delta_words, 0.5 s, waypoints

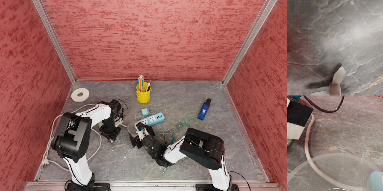R -25 814 419, -50 29 81, 84 -8 54, 90. L -169 843 382, -3 99 -15, 91 -4 -42, 31. Camera 885, 1 77 64, 100 -1 0

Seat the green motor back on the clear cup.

R right 77 up 74 away 43 tipaway 2 ccw 6 tipleft 6 close 8 L left 19 up 63 away 17 tipaway 7 cw 9 tipright 7 open 60
